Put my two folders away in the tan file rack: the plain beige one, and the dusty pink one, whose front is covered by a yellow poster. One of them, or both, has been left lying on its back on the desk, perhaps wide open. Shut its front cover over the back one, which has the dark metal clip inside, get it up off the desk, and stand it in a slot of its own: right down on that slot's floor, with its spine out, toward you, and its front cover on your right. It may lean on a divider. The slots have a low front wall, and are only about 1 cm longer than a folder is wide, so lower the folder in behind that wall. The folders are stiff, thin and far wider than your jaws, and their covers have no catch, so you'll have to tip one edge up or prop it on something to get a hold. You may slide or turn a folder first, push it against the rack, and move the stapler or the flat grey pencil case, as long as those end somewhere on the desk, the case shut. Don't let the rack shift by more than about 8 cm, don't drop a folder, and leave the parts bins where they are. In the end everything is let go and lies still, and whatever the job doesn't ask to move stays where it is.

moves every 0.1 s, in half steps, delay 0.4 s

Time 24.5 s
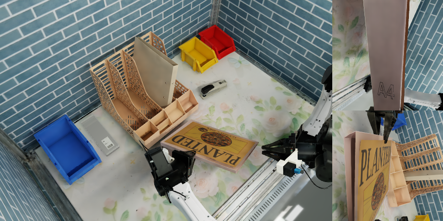C557 R580713347409537520480420556013 L524735355556545569507414551018

R504510504507502499500 L481432507536496557490
R504510504507502499500 L479428509536492557490
R503510503507502499500 L474426514536486557490
R503510503507500499500 L467422518538482557490
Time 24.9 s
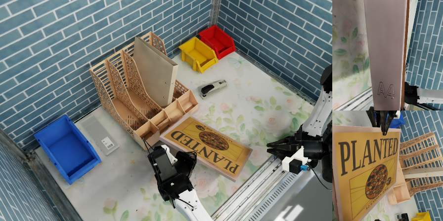C557 R582711348409537520481421558013 L523730352548550572529413540018

R501508501 L463418522540478559490
R501506501 L460416525541474557490
R500506503 L458416523541470557490
R501506501 L456414523543466556490
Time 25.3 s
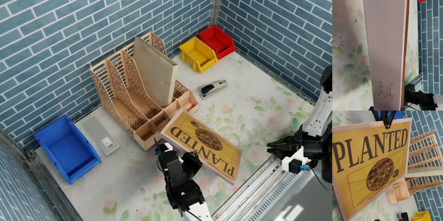C557 R582711348410537521481421558013 L523725350533552578549419533018

R501506501 L453414523543464556490
R501506501 L453410523544460555490
R500506503 L451404524546460553490
R500504500 L450400523548458553490
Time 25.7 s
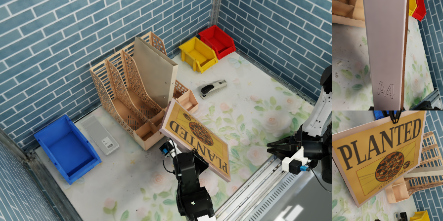C557 R582711348409537522481420557013 L522718350512548587567431529018

L446396524548456553490
L447392523550456552490
L446390521548456551490
L446388521548456551490
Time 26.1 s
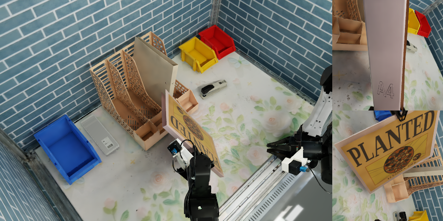C557 R583712348410537522481419556013 L521714352492540591579446530018

L446396521546456548490
L447402523541456546490
L446406519540456545490
L446404519540458545490
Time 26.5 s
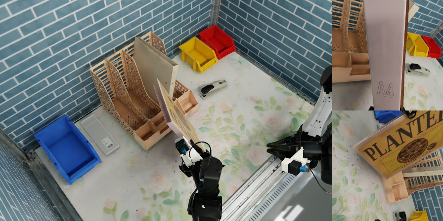C557 R583712348410537522481419556013 L518709355475525593586461534018

L446416519534458545490
L447422517532462542490
L456424506530468529490
L462432501526474522490
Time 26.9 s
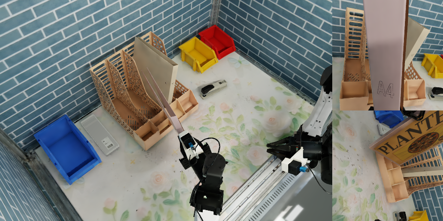C557 R583712348410537522481419556013 L512707361454509588587483547018

L469438496525480518490
L470450501519482515490
L474462502517486512490
L479464501515488510490
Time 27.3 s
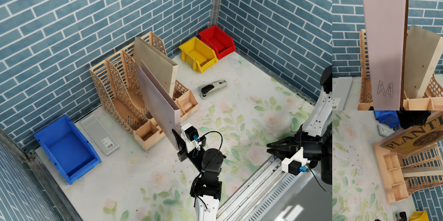C557 R582712348410537522481419556013 L508706366444499583583497556018

L480464500515488510490
L482466501514488509490
L482468501514490509490
L484466498514492506490
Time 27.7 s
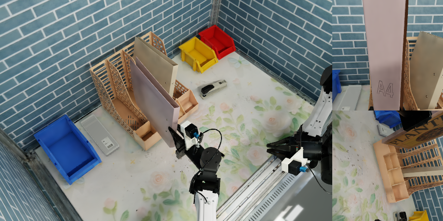C557 R582712348410537522481419556013 L505705368439494579579502561018

L486462494515494505490
L489460491517494503490
L490462493516494502490
L490464493516496502490
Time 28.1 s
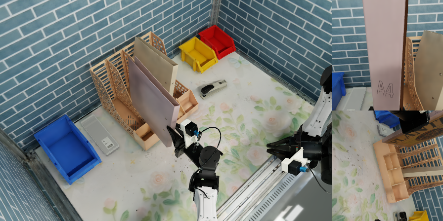C557 R582712348410537522481419556013 L504707369437492577577507564018

L492466494516496502490
L492468494514496500490
L496474496511498500490
L499480499508498500490
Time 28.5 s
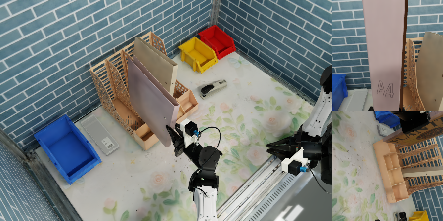C557 R582712348410537522481419556013 L503706369436491577576507564018

L500484500506500500490
L500490500
L501492501
L500494503
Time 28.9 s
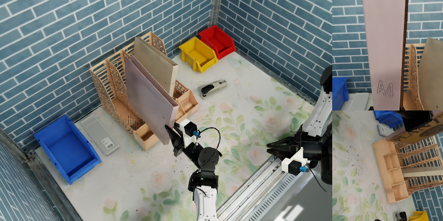C557 R582712348410537522481419556013 L502703369435488575575505566018

L500494503
L501496501
hold
hold
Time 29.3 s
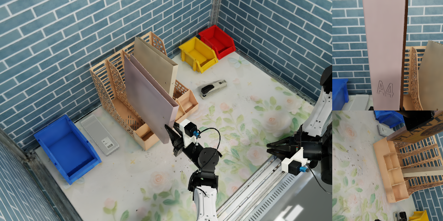C557 R582712348410537522481419556013 L502702368435486575575504566018

hold
L487498527507504502490
L471494553514506506490
L472494552515506505490
L472498555513508505490
L471492553514506506490
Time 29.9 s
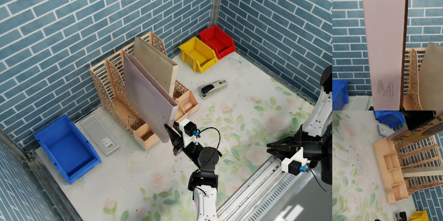C557 R582712348410537522481419556013 L502702369435486574575503566018

L471488550515506505490
L461498551513504505490
L459502553510506504490
L465498547511504503490
